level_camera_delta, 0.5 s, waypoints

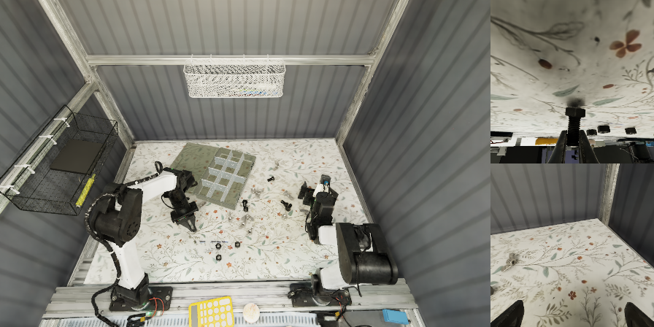R 293 763 501, 22 26 94, 97 4 -23, 94. L -216 836 356, 27 87 -41, 88 -5 48, 12. Camera 874, 0 77 63, 100 1 0

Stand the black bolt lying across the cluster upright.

R500500500 L494503486492501503488
